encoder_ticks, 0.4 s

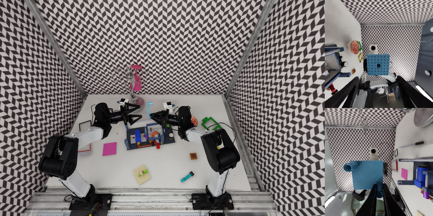R joints 22 105 55 50 -54 88, 378 -1 216, 23 97 -1, 2 -1 -100, 14. L joints -12 98 54 45 63 -89, 388 72 240, 26 -96 0, 0 0 100, 80. Camera -107 -60 880, 63 0 -77, 0 -100 -1
2304,3241,2672,2619,1430,3055,14,1914,3166,2659,2558,2765,1030,80

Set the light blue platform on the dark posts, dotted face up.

2304,3241,2672,2619,1430,3055,0,1875,3169,2660,2558,2703,1038,81
